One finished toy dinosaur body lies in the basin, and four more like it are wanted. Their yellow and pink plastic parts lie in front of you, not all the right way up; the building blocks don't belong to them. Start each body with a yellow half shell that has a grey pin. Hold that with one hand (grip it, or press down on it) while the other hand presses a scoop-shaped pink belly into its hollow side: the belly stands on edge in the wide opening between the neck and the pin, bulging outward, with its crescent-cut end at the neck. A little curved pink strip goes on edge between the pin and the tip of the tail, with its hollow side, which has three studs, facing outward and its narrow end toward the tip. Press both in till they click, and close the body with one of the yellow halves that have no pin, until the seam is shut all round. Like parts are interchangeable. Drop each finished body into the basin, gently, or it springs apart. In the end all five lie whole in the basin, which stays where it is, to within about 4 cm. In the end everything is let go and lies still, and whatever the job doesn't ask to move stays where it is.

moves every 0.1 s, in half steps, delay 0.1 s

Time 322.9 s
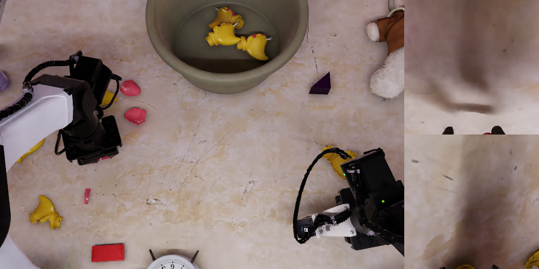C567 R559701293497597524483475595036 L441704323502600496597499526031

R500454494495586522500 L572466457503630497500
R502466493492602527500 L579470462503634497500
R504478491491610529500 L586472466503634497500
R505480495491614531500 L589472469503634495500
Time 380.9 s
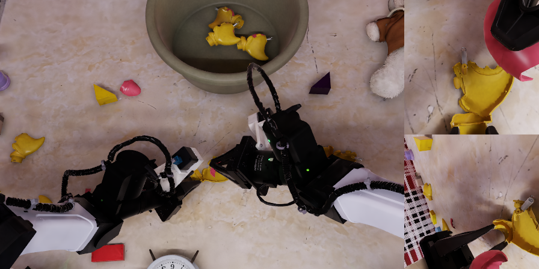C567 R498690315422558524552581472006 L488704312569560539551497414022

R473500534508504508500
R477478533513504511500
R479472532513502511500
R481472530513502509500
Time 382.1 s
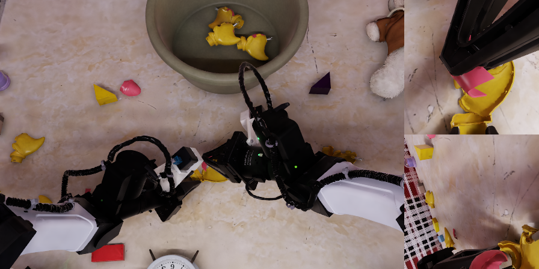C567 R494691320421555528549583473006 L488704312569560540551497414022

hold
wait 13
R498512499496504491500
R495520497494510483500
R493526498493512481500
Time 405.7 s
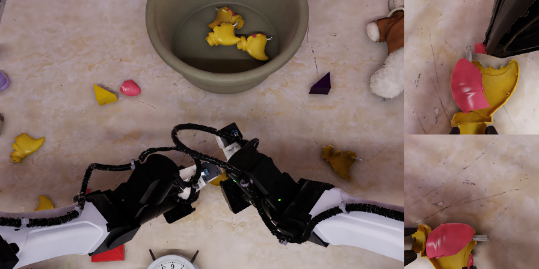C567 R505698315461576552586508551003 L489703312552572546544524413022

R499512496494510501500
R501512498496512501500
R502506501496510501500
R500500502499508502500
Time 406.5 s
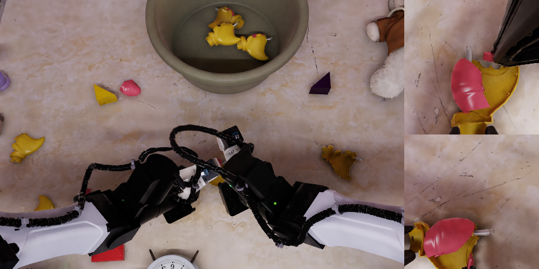C567 R505700314463577552588511545003 L489703312552572546544524413022

R499498504
R499498502
R499496502
R499496502
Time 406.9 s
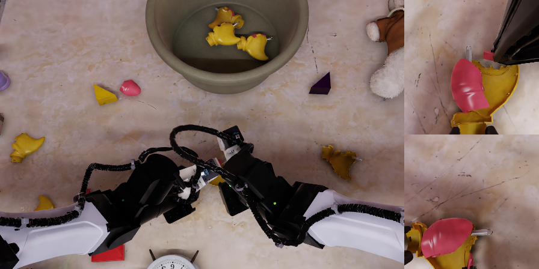C567 R505700314464577552589511545003 L489703312552572546544524413022

R499496502
R496496501
R498496500
R496496501
R498496500
R496496501
R499496502
R498496500
R499496502
R499496502
R498496500
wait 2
R499502502502500500500
R497504503
R497508503
R495510503
R495514503
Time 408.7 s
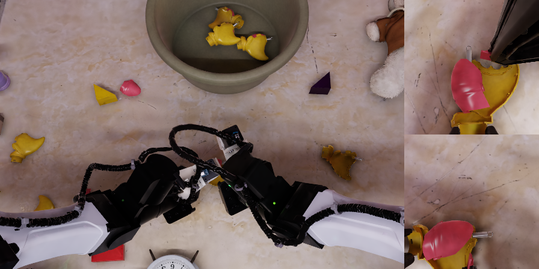C567 R505700314464577553589511545003 L489703312552572546544524413022

R495516503
R495518505
R495518505
R495518505
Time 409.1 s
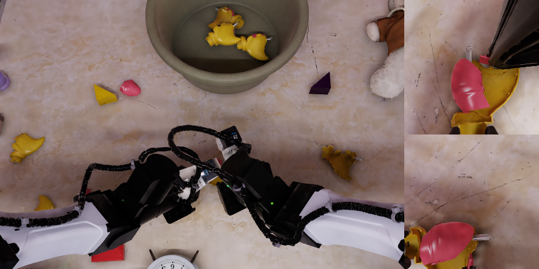C567 R504702315464577553589511545003 L489703312552572546544524413022

R495518505
R503526495497500495500
R509532487494500491500
R517538479489498488500
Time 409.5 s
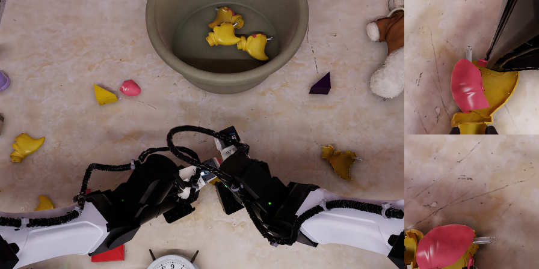C567 R504703316464577554589510544003 L488703312551572547545524414022

R522546474486498485500
R522546474486496485500
R522544474486496485500
R522544474486496485500
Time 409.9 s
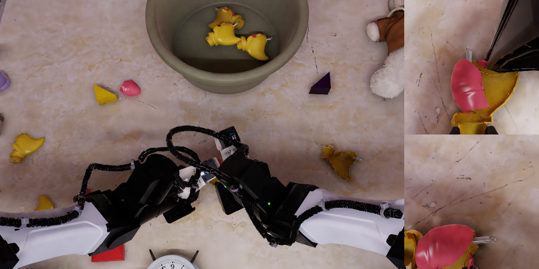C567 R504703316465577554589510544003 L489703312552572547545524414022

R522544474486496485500
R522544474486496487500
R522544474486496487500
R522542474486496487500
R523536476488496486500
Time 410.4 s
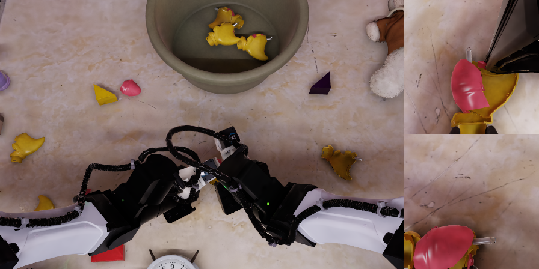C567 R504705316465577553590510543003 L489703312552572546544524413022

R521526478491496488500
R521526478491496488500 L496500501
R519526479491496488500 L496500501
R519526479491494488500
R513516486494496493500
R506508492497498497500
R505506495
R501502498500500498500
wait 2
R501502498
R501504496
R501504498
R501502498
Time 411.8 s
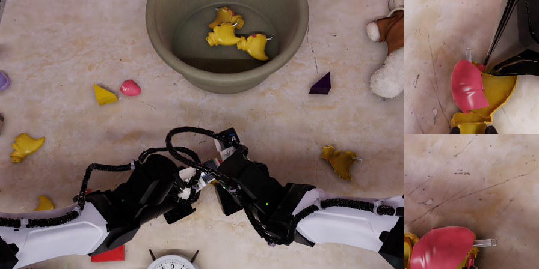C567 R504705315466578553590511543003 L489703312553572546544523413022

hold
hold
R501502498
hold
hold
hold
hold
hold
hold
R501504498
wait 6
R502502500498500500514
R502502500498500500507
hold
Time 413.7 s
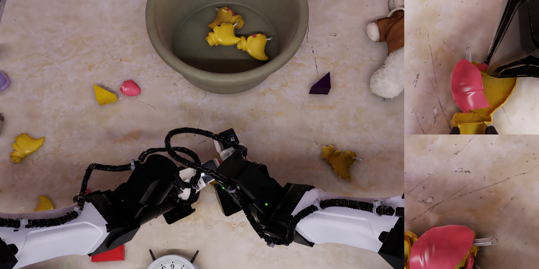C567 R504706315467579552590509543010 L489703312552572546543524413022

R495494505
R497494505
R497494505
R499494504
R521488486497502495500
R543478466493502487500
R567464440491500488500
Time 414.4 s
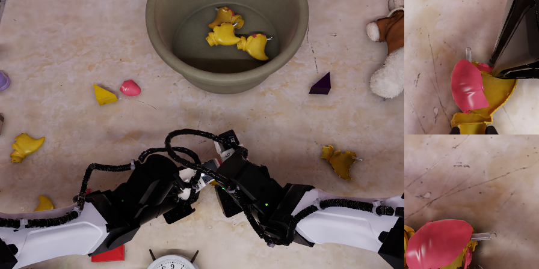C567 R505706314467580551590509544011 L489703312552572546543524413022

R586454423493500489500
R581442428498498500500
R564430443501496512500
R559440454497492519500
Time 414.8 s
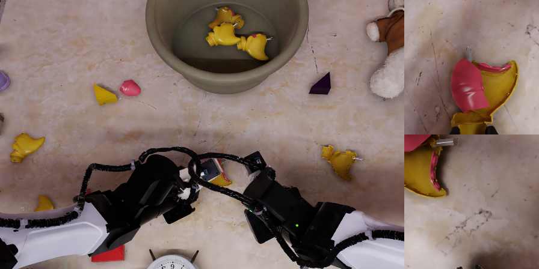C567 R521703299474587543589504545011 L488703312551572547545524414022

R562452460493490520500
R543460481484486517500 L504500499
R520460497477482514500 L504500499
R495460512471476516500 L504500499
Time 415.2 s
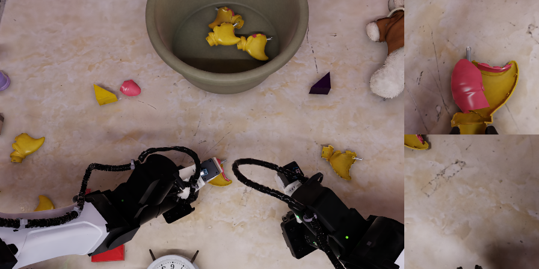C567 R533700292469589534588513546011 L488703312551572547545524414022

R478448520473474523500 L505500497
R470444528475474531500 L505500497
R469444531474474537500 L505500497
R468448537476478543500 L505500497
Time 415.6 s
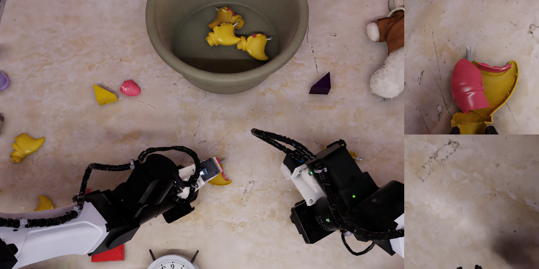C567 R535699293464593510584527547011 L488703312551572547545524414022

R467448541479480549500 L503500497
R463450551487484555500 L504500499
R463450559492488560500
R462452571500492566500
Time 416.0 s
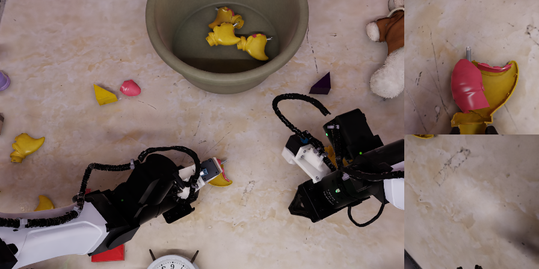C567 R534697297448585490576551541011 L488703312552572546545523414022

R465452581507498568500
R472470587513502561500
R479486590517506551500
R477496574515506535500
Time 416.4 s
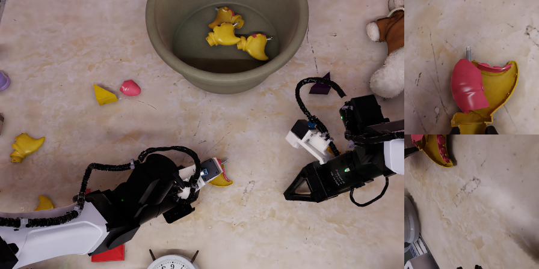C567 R533698303428568484561572532011 L489703312552572546544524414022

R475500558510504524500
R477486549515502517500
R483478548517502512500
R486472543519502512500
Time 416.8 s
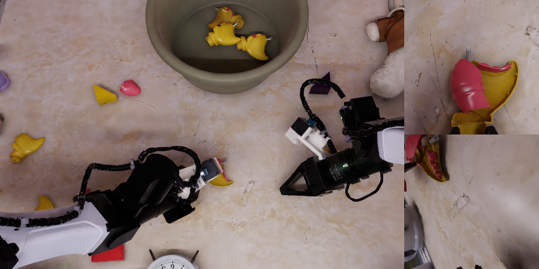C567 R532702306422561483556579527011 L489703312552572546544524414022

R486472543519502510500
R487472540519502510500
R487472540519500510500
R490476533517500508500
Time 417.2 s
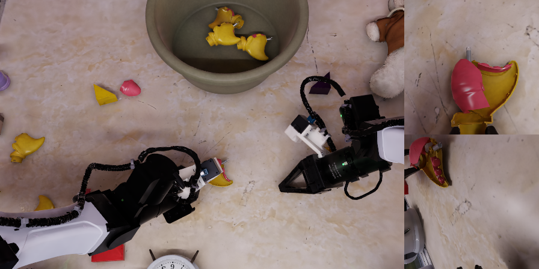C567 R531702308421560485555579528011 L489703312552572546544524414022

R493482522512500505500
R496488509507500502500
R499492504
R499494502
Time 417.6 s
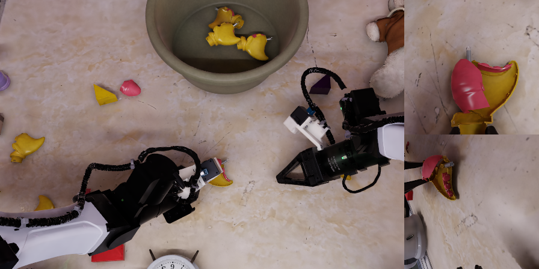C567 R530700311420558488552579532011 L489703312552572546544524414022

R500496500
hold
hold
hold
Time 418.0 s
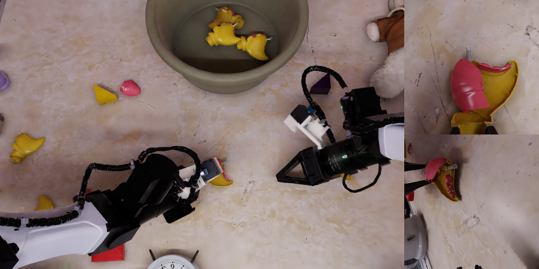C567 R530699312419558489552578533011 L489703312552572546544524414022

hold
hold
L500500500500500502514
L500500500500498502514
L498500500500498502509
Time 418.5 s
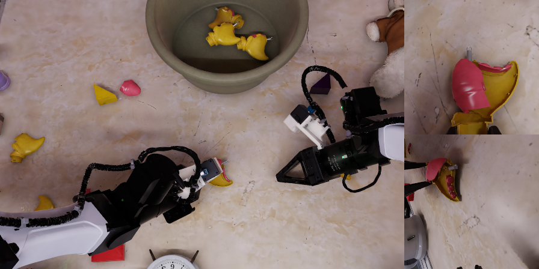C567 R530699312419558489552578533011 L489703312552572546544524414030

hold
hold
hold
L470504481490494511500
L441508461481490521500
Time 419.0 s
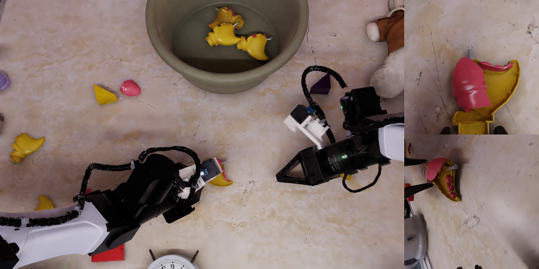C567 R530699312419558489552578533011 L488704312551573546545524414035

L433496457473476515500
L434488461469464508500
L435492465466452502500
L436492467463444501500
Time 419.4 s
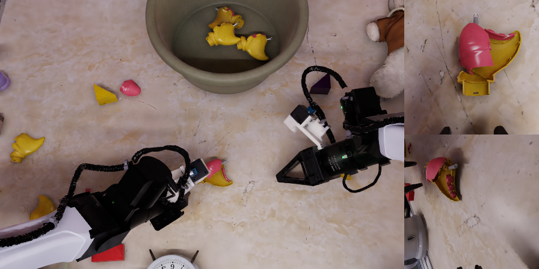C567 R530699312420558489552579533011 L480701308542580543552518417035

L434490467462436497500
L430490466462432497500
L425490465462426495500
L421492464460424496500
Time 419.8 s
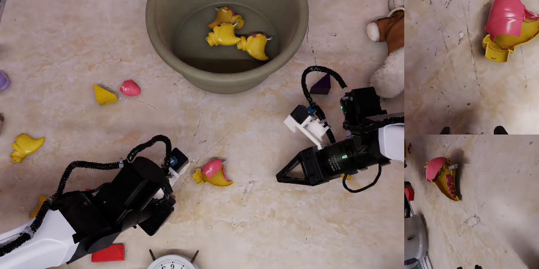C567 R530699312420558489552579533011 L473698303532586540574504433035

L415492464459418494500
L411492465459414494500
L409492459459408492500
L411492456457406492500
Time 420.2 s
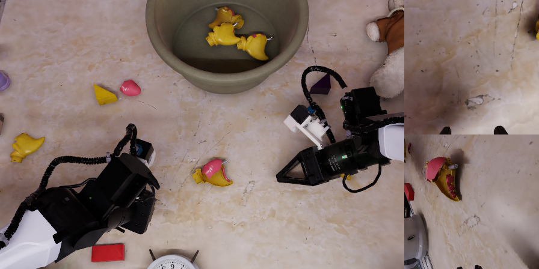C567 R530699312420558489552579533011 L462696300521591535594491467035

L410492455456402490500
L410492453458398488500
L410494455460394487500
L411494456460392487500
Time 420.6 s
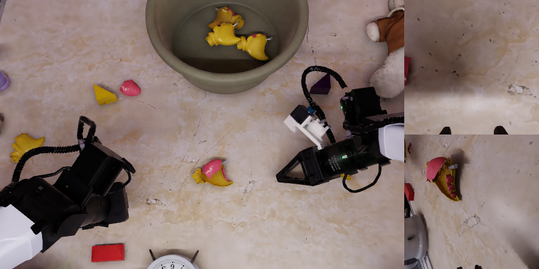C567 R530699312420558489552579533011 L449694297510596527597485518035

L416496461462392489500
L418498463465394490500
L424504476470400489500
L425508488475402490500
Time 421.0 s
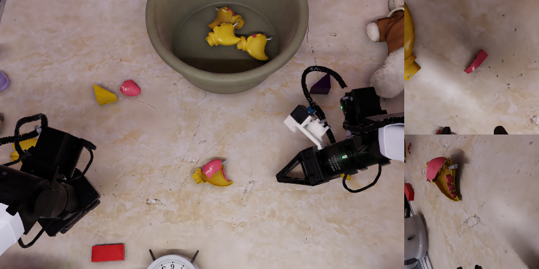C567 R530699312420558489552579533011 L435692296504598517571485569035

L431522487477416491500
L437534481480428493500
L464538470480454495500
L486538462483476496500
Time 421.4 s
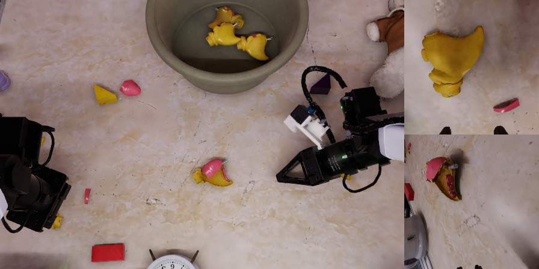C567 R530699312420558489552579533011 L423695297501600509534491594035

L503528464484492496500
L505518470489496497500
L504512476491496496500
L504512476491496498500
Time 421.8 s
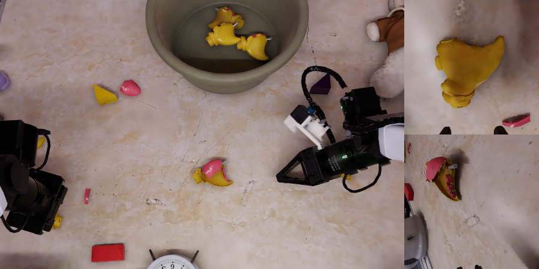C567 R530699312420558489552578533011 L422698295501600506529494596035

L504512474491496498500
L504512474491496498500
L504508476491498498500
L504504484493498498500
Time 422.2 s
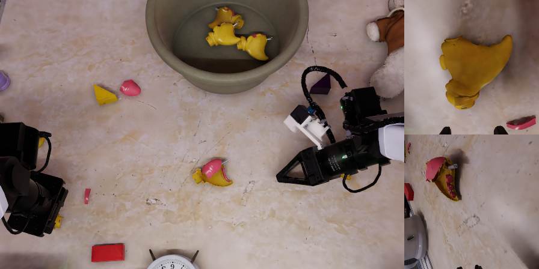C567 R530699312420558489552578533011 L422699294501600504527495596035

L503500489
L501500489
L500500492
L499500496
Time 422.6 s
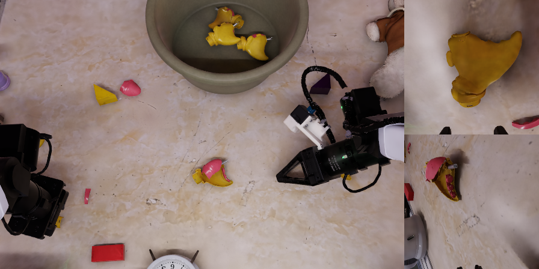C567 R530699312420558489552578533011 L423699292502600502526497596035

hold
hold
hold
L498514499
L496526499
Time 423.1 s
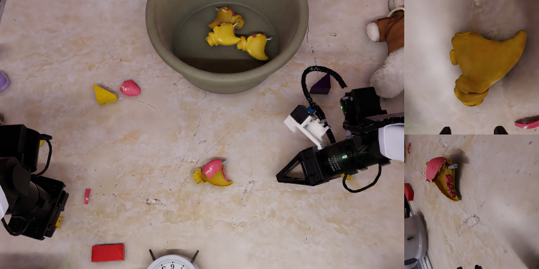C567 R530699312420558489552578533011 L423699292502600502526498596035

L496532501
L496528509
L498520517508502500500
L497516519509502502500
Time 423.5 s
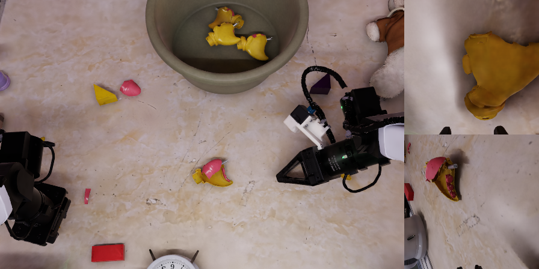C567 R530699312420558489552578533011 L423704289502600499526501597035

L498516517508500500500
L498516515506500500500
L498514515
L498514515
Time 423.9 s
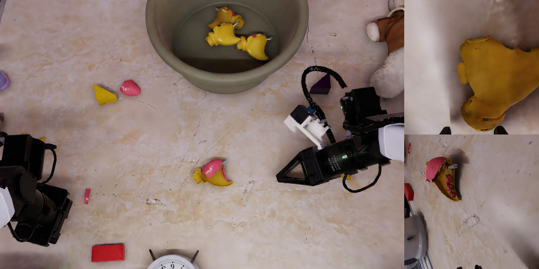C567 R530699312420558489552578533011 L423706290502600500526500597035

L498512515
L497510513
L497506511
L497504511
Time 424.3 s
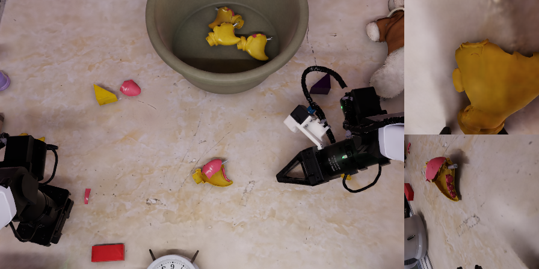C567 R530699312420558489552578533011 L423708290502600500526499597035

L497502511
L499502511
L498502509
L498502509
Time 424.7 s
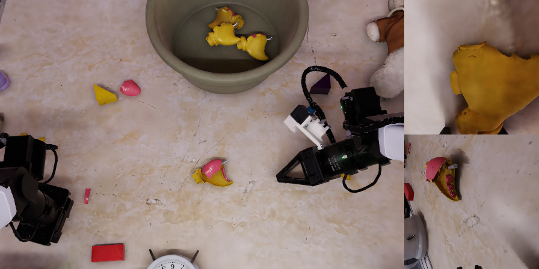C567 R530699312420558489552578533011 L422708291502600501526498597035

L500502506
L499500502
hold
hold
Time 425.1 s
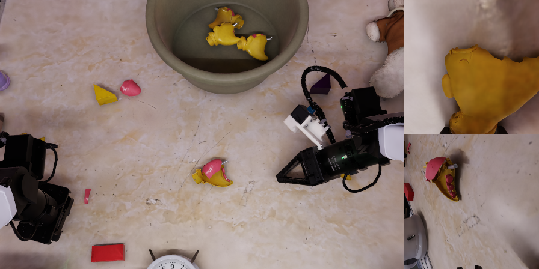C567 R530699312420558489552578533011 L422708292502600502526497597035

hold
L500502500500500500495
L500502500500500500495
L500502500500500500490
L500502500500500500490
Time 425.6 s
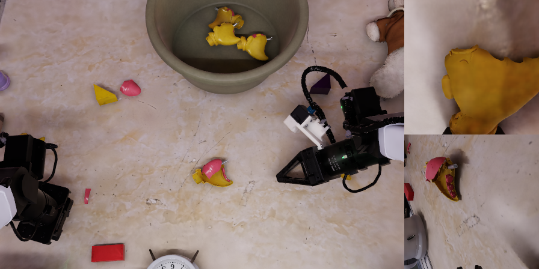C567 R530699312420558489552578533011 L422708292502600502526497597029

L500502500500500500490
L500502500500500500490
L500502500500500500490
L500500500500500500495
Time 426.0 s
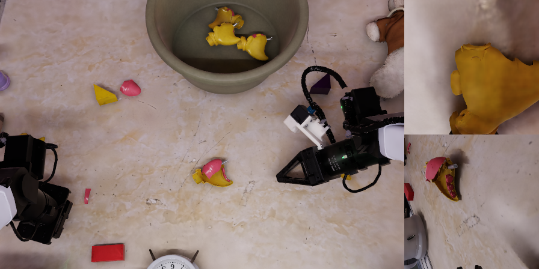C567 R530699312420558489552578533011 L422708292502600502526497597022

L497480480490502502495
L494460460481506505495
L512442472484534508505
L528430497493560512500
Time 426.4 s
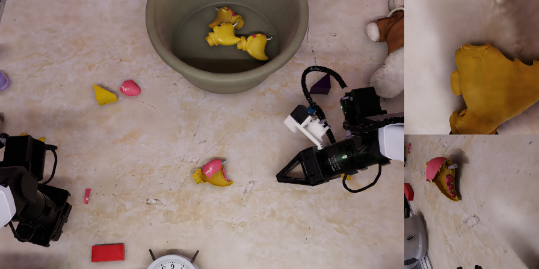C567 R530699312420558489552578533011 L422706289502600498528501596022

L546432511495582514500
L552440512493588514500
L558448508492590517500
L560452508490590517500
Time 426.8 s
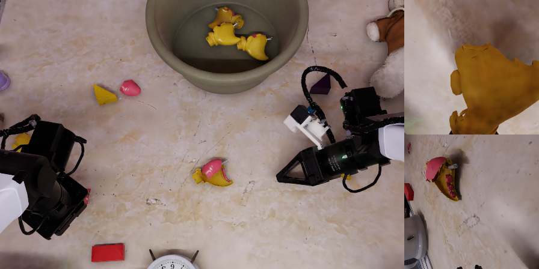C567 R530699312420558489552578533010 L431698292497600498564504577022

L564454509490594519500
L567454514490596519500
L574456516491602521500
L577456518491604523500
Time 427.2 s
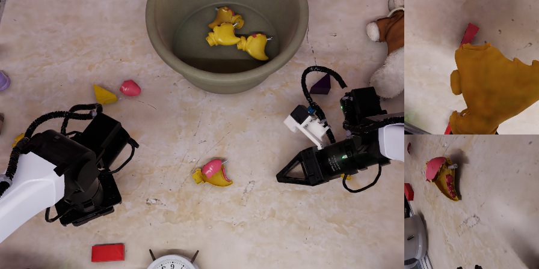C567 R530699312420558489552578533010 L444692294489599497593511536022

L582458521491608523500
L586458524491612523500
L592462528494614524500
L595464532494614524500
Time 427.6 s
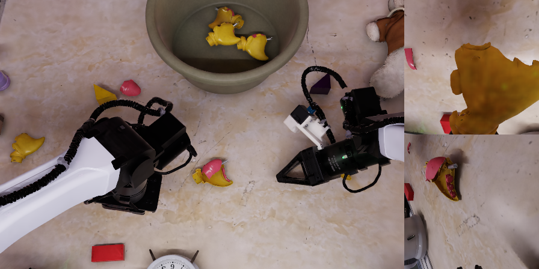C567 R530699312420558489552578533010 L460688298481598501596519480022

L605474533497610521500
L613482538498606517500
L596502538497582513500
L577520536497558513500
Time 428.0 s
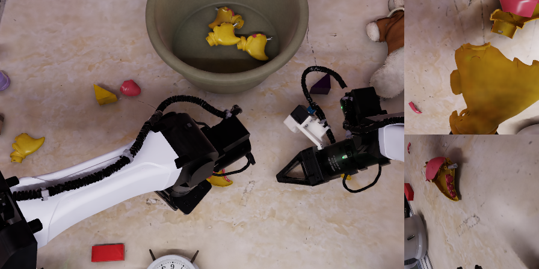C567 R530699312420558489552578533010 L479686303477597510570524433022

L544520528499534511500
L524514521500518508500
L512498514503510503500
L511488512506506500500
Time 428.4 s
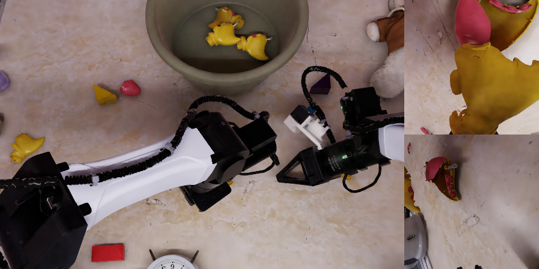C567 R530699312420558489552578533010 L485691306474596511556524421022

L511488510506504499500
L511488510506502499500
L512488507506502499500
L512488507506502499500
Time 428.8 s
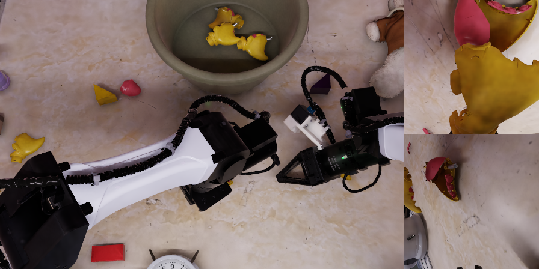C567 R530699312420558489552578533010 L486691306474596511555525420022

L508490506
L503494503
hold
hold
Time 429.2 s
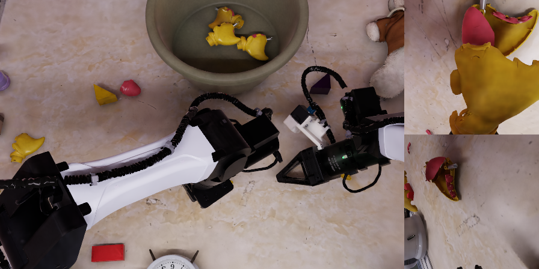C567 R530699312420558489552578533010 L487690307475596514555526420022

hold
hold
L497502497
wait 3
L506504500495498503500
L514508505492496508500
L517516508491496506500
